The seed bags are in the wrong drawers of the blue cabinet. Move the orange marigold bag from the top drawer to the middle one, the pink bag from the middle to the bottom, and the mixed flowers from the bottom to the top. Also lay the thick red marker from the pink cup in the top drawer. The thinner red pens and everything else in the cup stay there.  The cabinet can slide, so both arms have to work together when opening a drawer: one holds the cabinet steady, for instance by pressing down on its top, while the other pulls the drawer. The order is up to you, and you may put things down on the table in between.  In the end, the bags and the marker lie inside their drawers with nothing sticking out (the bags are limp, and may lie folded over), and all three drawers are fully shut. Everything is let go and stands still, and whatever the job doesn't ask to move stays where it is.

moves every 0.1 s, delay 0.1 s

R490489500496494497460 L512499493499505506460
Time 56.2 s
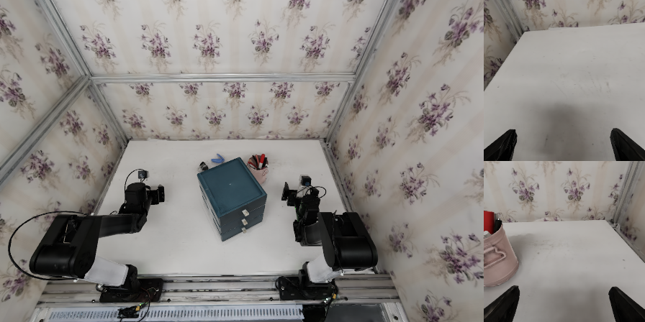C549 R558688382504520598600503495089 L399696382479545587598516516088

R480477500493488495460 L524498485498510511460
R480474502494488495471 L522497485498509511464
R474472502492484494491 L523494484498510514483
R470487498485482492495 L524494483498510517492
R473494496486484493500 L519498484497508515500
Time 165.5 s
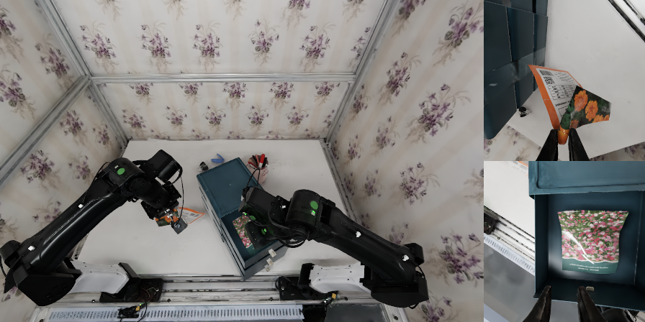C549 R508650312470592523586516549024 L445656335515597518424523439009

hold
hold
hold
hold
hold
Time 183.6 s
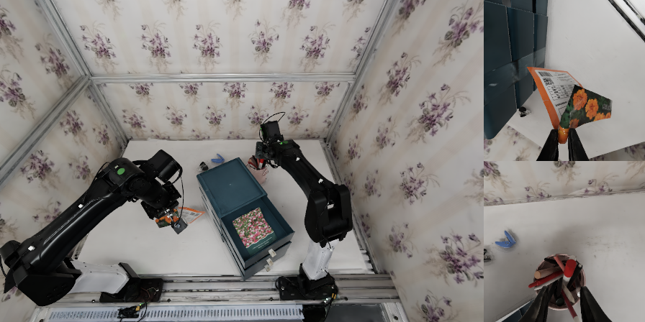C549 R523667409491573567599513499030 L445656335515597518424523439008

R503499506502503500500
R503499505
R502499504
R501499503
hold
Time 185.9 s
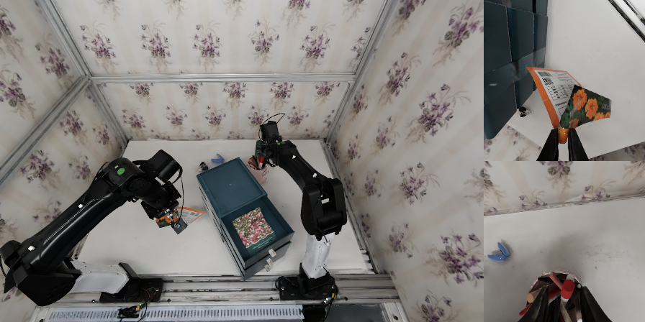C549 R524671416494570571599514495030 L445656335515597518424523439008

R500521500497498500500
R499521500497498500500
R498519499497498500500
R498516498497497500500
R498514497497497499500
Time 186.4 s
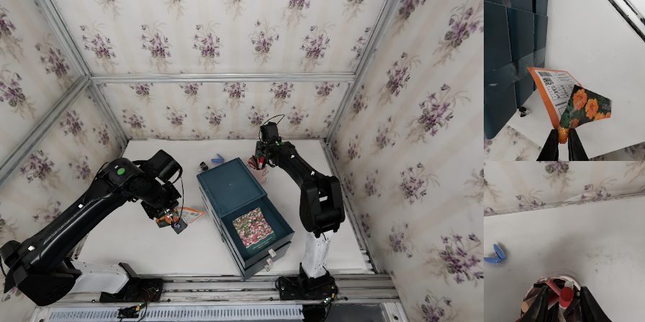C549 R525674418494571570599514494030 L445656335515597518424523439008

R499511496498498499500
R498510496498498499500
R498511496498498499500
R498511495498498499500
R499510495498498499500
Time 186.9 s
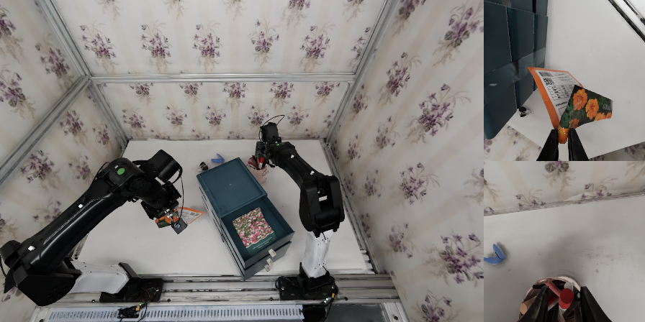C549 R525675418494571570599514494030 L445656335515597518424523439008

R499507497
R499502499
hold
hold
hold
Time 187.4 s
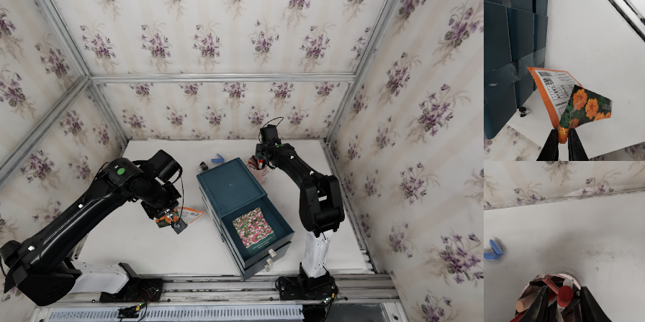C549 R525677417493572569599514496030 L445656335515597518424523439008

hold
hold
hold
hold
hold
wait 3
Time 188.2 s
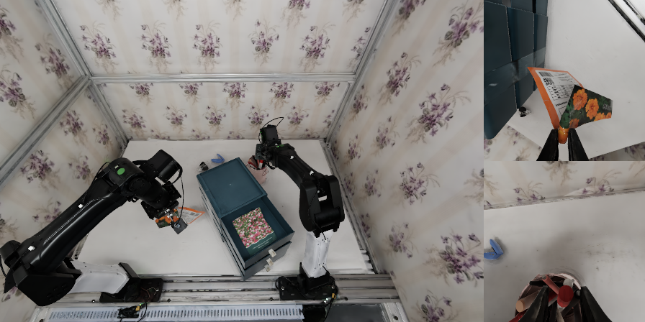C549 R525677417493572569599514496030 L445656335515597518424523439008

hold
hold
hold
hold
hold
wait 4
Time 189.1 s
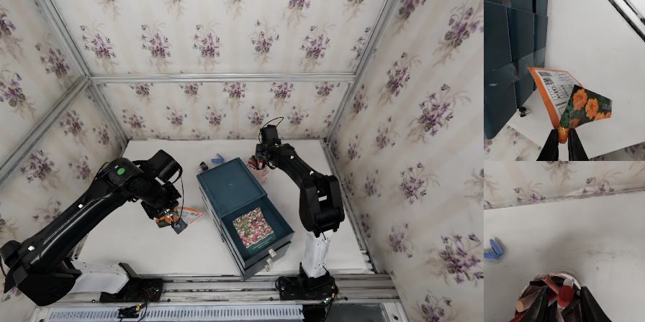C549 R525677417493572569599514496030 L445656335515597518424523439008

hold
hold
hold
hold
hold
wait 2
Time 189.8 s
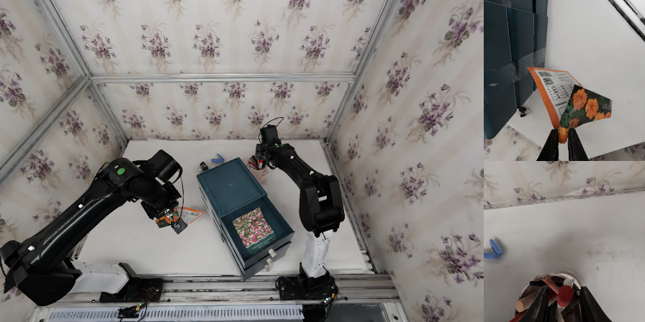C549 R525677417493572569599514496030 L445656335515597518424523439008

hold
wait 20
R500500499
hold
R500503499
R500505499
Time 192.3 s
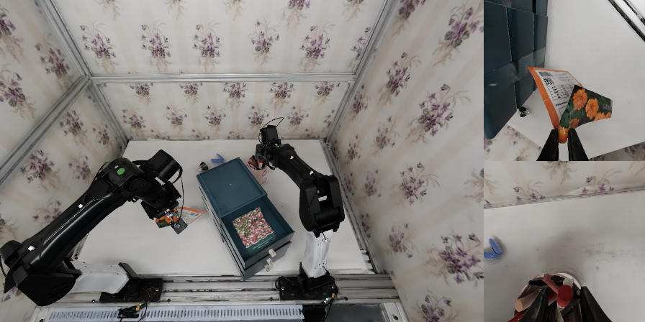C549 R525678417493572569599514496030 L445656335515597518424523439007

R500505500
R500504501
R499503503
R499502503
R499501503
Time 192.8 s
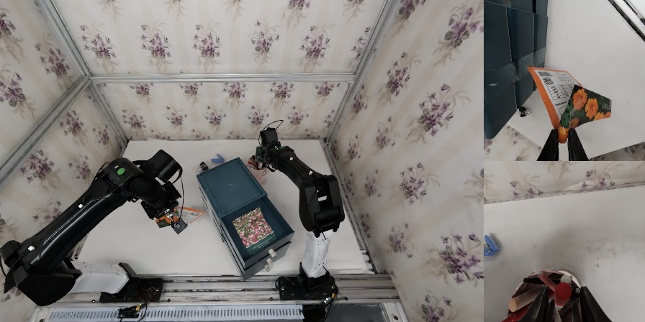C549 R525681416493573568599513496030 L445656335515597518424523439007

R500500503
R499499502
R499499502
R499499502
R500499502
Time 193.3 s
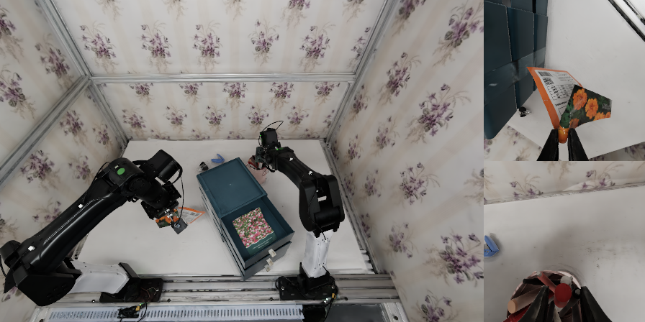C549 R525681416493573568599513496030 L445656335515597518424523439007

hold
hold
hold
hold
hold
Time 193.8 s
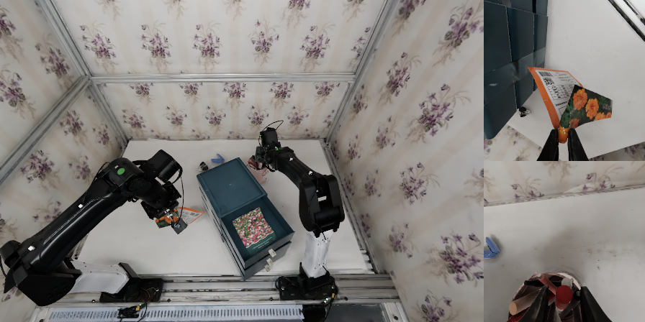C549 R525681417493572569599514496030 L445656335515597518424523439007

hold
hold
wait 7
R500501500499500500480
R500501500499500500480
R500501500499500500489
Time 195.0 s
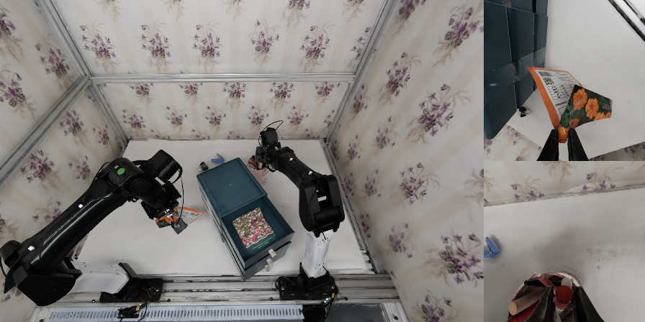C549 R525681417493572569599514496017 L445656335515597518424523439007

hold
hold
hold
R500500500500500500505
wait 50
R501492503
R502484506
R503473510
R505463513
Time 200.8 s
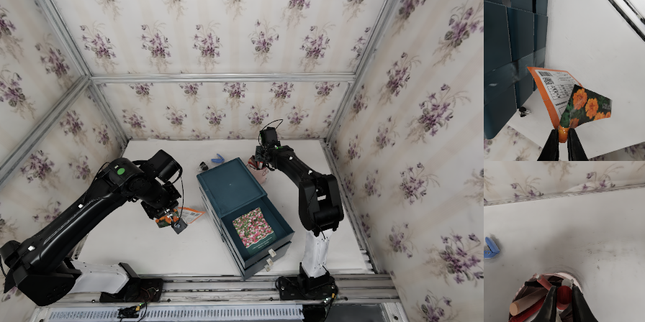C549 R525680418493573568599513496013 L445656335515597518424523439007

R506455515
R506453514
R506450511
R507449507500498500500
R508446502501498500500
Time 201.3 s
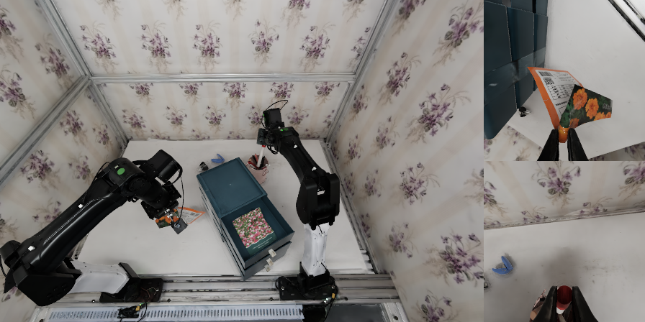C549 R527661426493570571599515495013 L445656335515597518424523439007

R509444498501498500500
R506464496
R503485494498498499500
R501506492495498498500
R499508494496498499500
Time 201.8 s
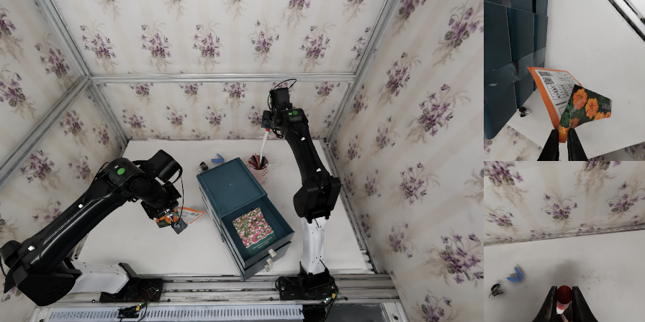C549 R529643427493566574599516495013 L445656335515597518424523439007

R499503497
R498500499
hold
hold
hold
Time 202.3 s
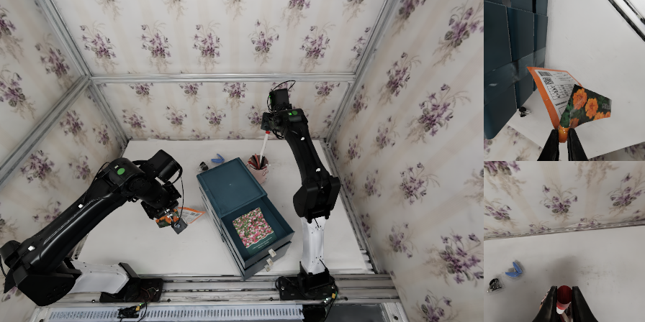C549 R529644426493569572599515496013 L445656335515597518424523439007

hold
R500497500
R501496500
R501495500
R501495500
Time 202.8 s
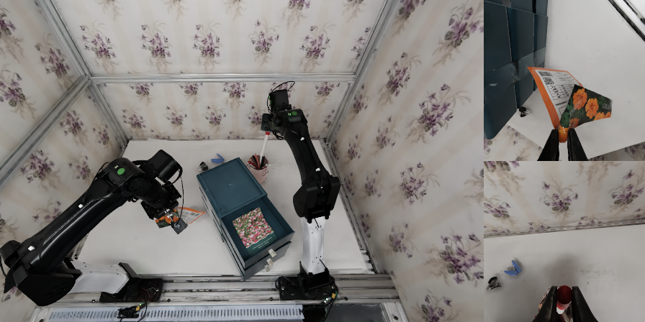C549 R529646426492569572599515496013 L445656335515597518424523439007

R501494500
R500494500
R500494500
R501494500
R500495500
R500495500
R501495500
R501496499
R500496499
R501496499
R500496499
R500497499
R500497499
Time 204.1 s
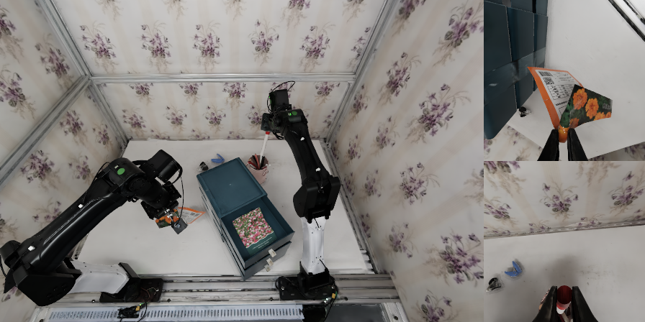C549 R529645427492569572599515496013 L445656335515597518424523439007

R500498499
hold
hold
hold
R500502501
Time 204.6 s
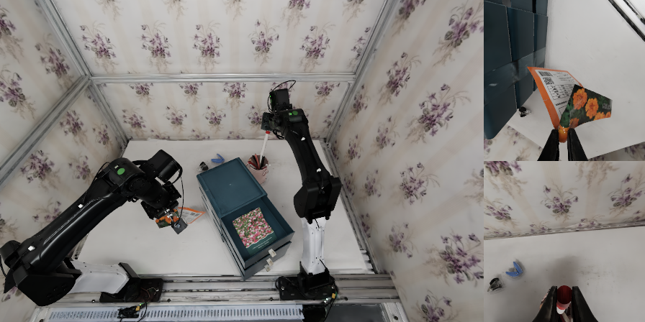C549 R529644426492568573599515496013 L445656335515597518424523439006

R500502501
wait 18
R500502500
R500502500
R500502500
R496498486500493495500
R492494472501487491500
R491493469501487491500
R490479463504484490500
R485471459507481490500
R485477464506483491500
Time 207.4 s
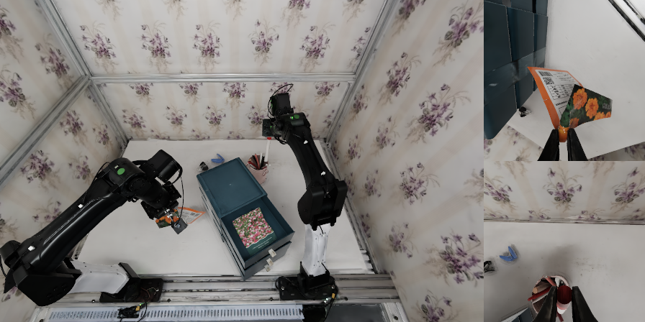C549 R529645418491571570600506507013 L445656335515597518424523439006

R485482461506482490500
R485486460505480489500
R487493465503483490500
R486490463504482489500
R485491459504480488500
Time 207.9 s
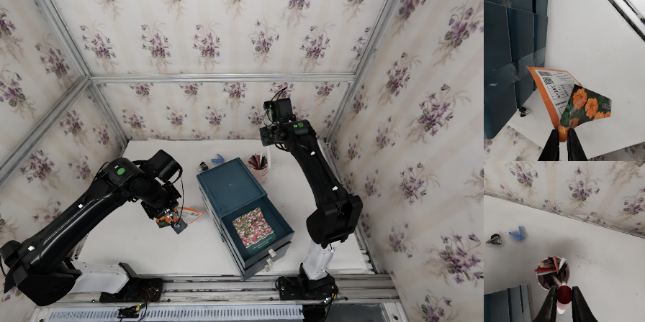C549 R524640405484570570596494528013 L445656335515597518424523439006

R488495463503483490500
R487494460504482489500
R488496456503481488500
R489499461502483490500
R489498459502482489500
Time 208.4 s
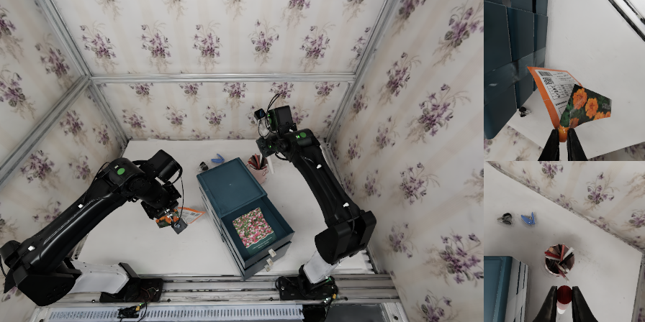C549 R519638392478569569586481547013 L445656335515597518424523439006

R489500456502481488500
R490504460501484489500
R490503456501482488500
R491503455501482487500
R494505461500485488500
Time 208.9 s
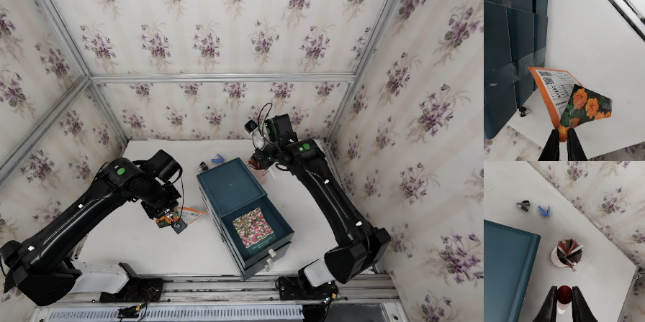C549 R515636379472569567572469562013 L445656335515597518424523439006

R494506458500484487500
R495507455501482486500
R497509461500485487500
R497507458500484486500
R497507457501484485500
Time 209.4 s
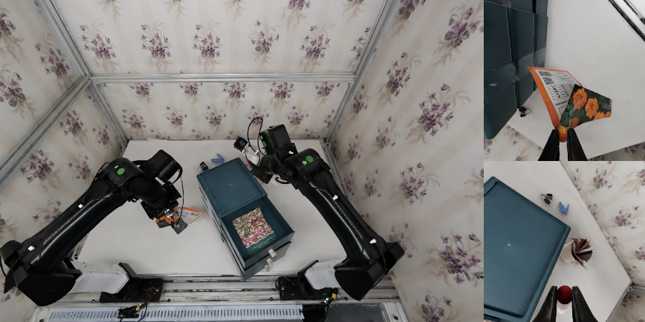C549 R510635365467571562553459575013 L445656335515597518424523439006

R498508463500486487500
R499508460501485486500
R500509458501484485500
R500510464500487487500
R500510460500485486500
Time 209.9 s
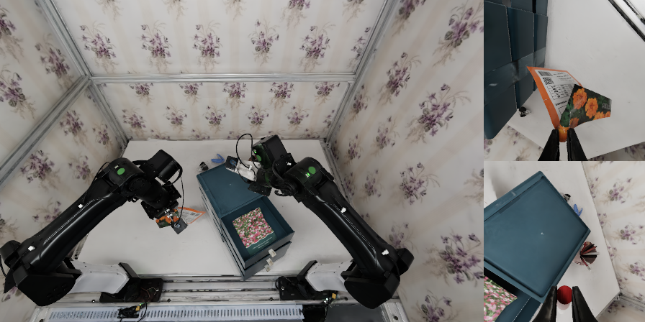C549 R505635351464574557530451582013 L445656335515597518424523439006

R501511459501484484500
R502510465501487486500
R502509462501485486500
R503508461502485485500
R505506468502488488500
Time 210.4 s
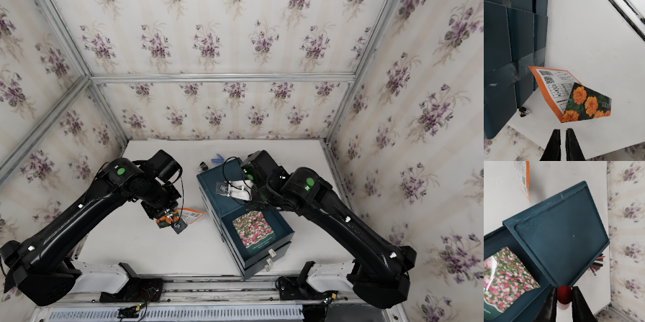C549 R501637338463578550506448585013 L445656335515597518424523439002

R503506465503486488500
R504505465504485487500
R505504471503488489500
R505505470503486488500
R505508470503485487500
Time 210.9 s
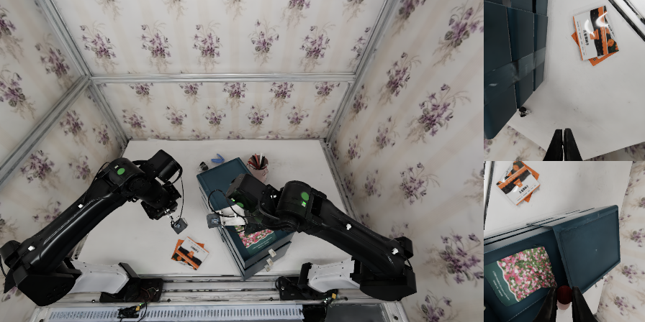C549 R497639324463582544481447582013 L445656335515597518424523439000

R502512465504480484500
R501515465503478483500
R504520475503480482500
R506523481503482482500
R511532492501487482500
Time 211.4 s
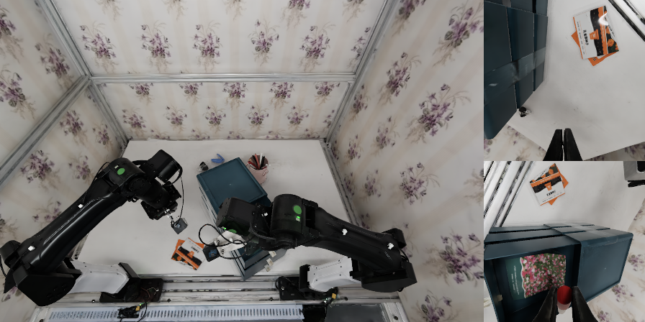C549 R495643312464586537454449572013 L445656335515597518424523439000

R515544500498492481500
R518551506496496481500
R516551507495497483500
R511544505494496489500
R508539502493494493500
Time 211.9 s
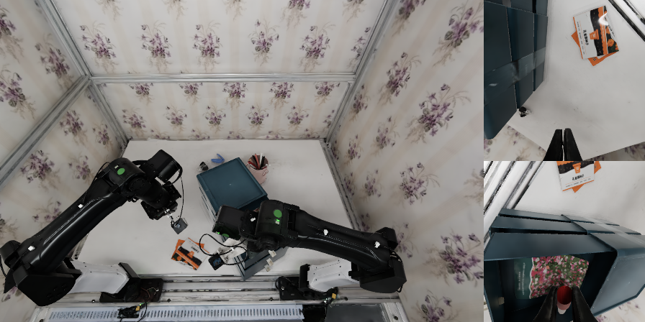C549 R499657313480592533440462570013 L445656335515597518424523439000

R505527498491492500500
R503518495489490506500
R502511491487488511500
R501510488486487513500
R501513486485486513500
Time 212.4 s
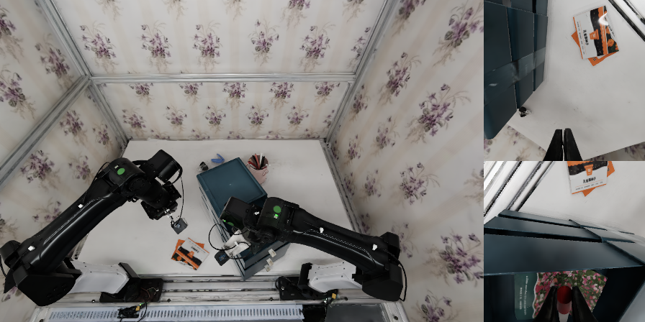C549 R500665316474594523438466570013 L445656335515597518424523439000

R500514485484485512500
R499515484483485512500
R499515482482484512500
R499512481486487509500
R500509481489490505500
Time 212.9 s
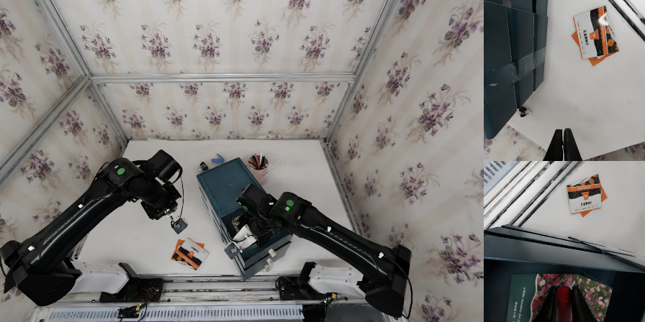C549 R500668316457590506436465568013 L445656335515597518424523439000

R501506481493492503500
R503506483493494501500
R504507485494496500500
R505507486494497500500
R505506487495498499514
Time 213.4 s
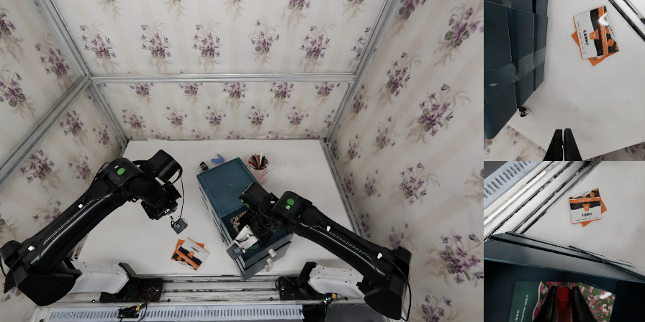C549 R499669314453588500433465566013 L445656335515597518424523439000

R505504491496499499514
R504503495498500498509
R503502499
R502501500
hold
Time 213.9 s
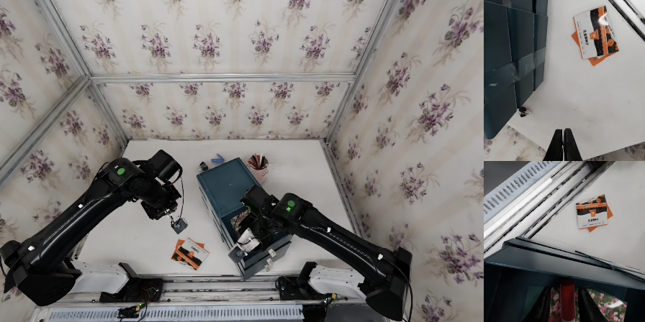C549 R499670312453588495432468566026 L445656335515597518424523439000

R501481501
R501463502
R499445503
R500441503
R503465501499501497500
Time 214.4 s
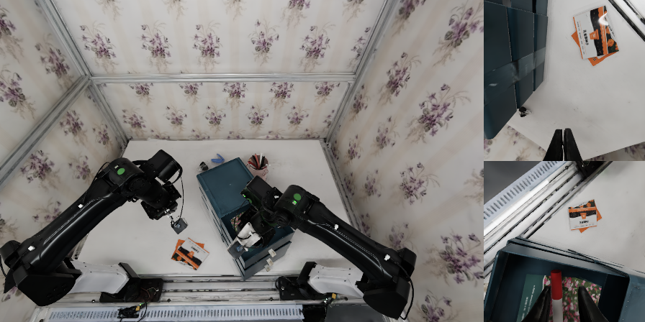C549 R499657312451587496433465565026 L445656335515597518424523439000

R506487499498501495500
R506503499498501495500
R503503501499501496500
R500501503
R499500504
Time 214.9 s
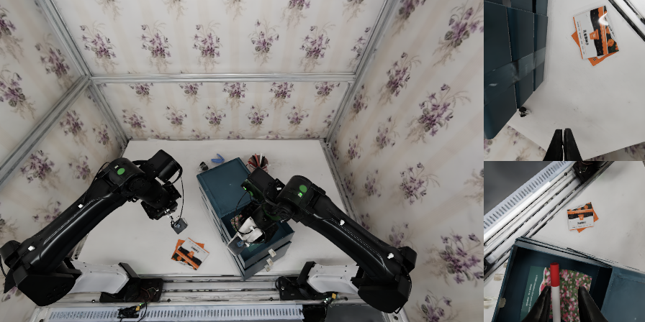C549 R500651311453588495432468566026 L445656335515597518424523439000

R499499504
R499497504
R499497503
R499498502
hold
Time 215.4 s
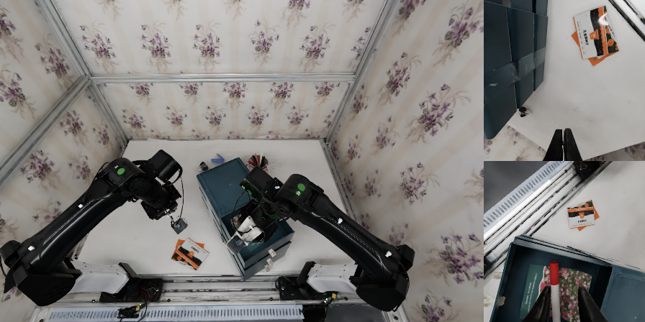C549 R500651312454589495432468566026 L445656335515597518424523439000

hold
R508500489501502500475 L501505496499492498538
R516501478502505500475 L502511492498484496538
R524503469503507500491 L502516489497476495523
R529505467504509499500 L502517488497472495500
